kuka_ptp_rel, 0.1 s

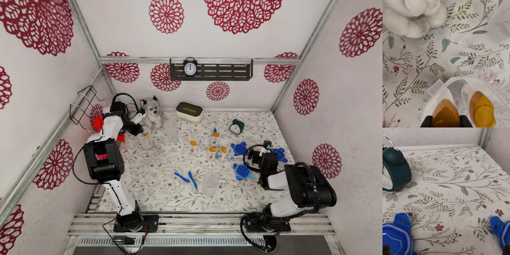R joints -4 91 13 55 10 1, 355 -349 93, 92 -21 -33, -20 -98 4, 93. L joints 12 111 93 -49 20 42, 458 352 150, 44 -24 -87, -54 -84 -4, 23. Camera -130 53 879, 64 0 -77, 0 -100 0

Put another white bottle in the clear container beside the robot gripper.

L: PTP_REL {A1 0.01, A2 0.03, A3 0.10, A4 -0.07, A5 0.00, A6 0.01}
L: GRIP(17.8)
